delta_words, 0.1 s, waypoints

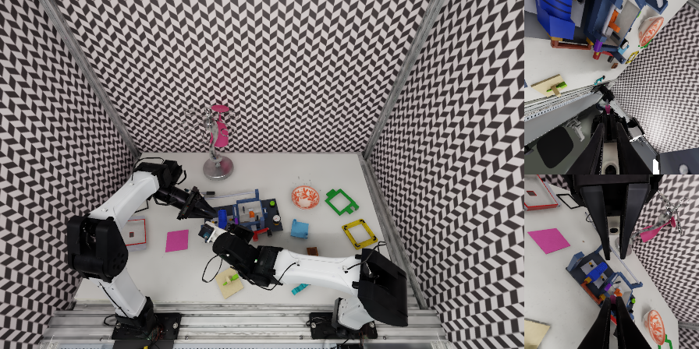R -111 694 347, -39 46 80, 53 -60 60, 9. L -171 679 393, 84 50 -20, 51 -63 59, 15. Camera 880, -1 77 63, 100 1 0

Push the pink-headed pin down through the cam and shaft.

R left 1 up 1 cw 1 close 9 L left 2 down 1 near 4 tipnear 1 cw 1 tipleft 1 open 1
